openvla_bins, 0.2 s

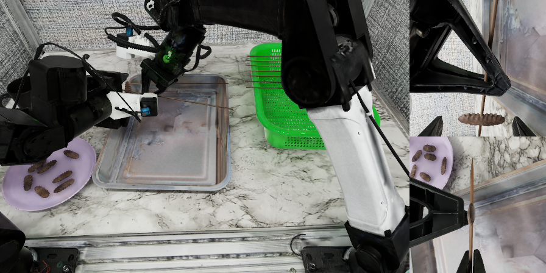R -132 -92 581, -58 63 52, 28 -44 85, 2. L -179 -102 572, 28 -44 86, -1 89 46, 67. Camera 500, -2 -66 -75

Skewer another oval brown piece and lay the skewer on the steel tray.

128 128 128 128 128 128 0 115 135 117 113 117 119 189
